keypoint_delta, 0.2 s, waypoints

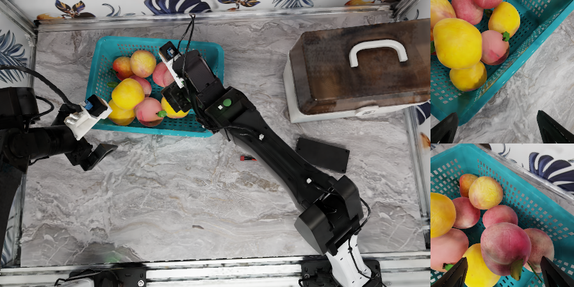R -100 652 280, -47 69 55, 77 1 64, 81. L -283 627 139, 39 87 31, 64 -1 -77, 92. Camera 787, -2 98 18, 100 2 0

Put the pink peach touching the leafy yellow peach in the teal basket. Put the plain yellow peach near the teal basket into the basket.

R522493487490500493508499508 L500500500503500497497500503
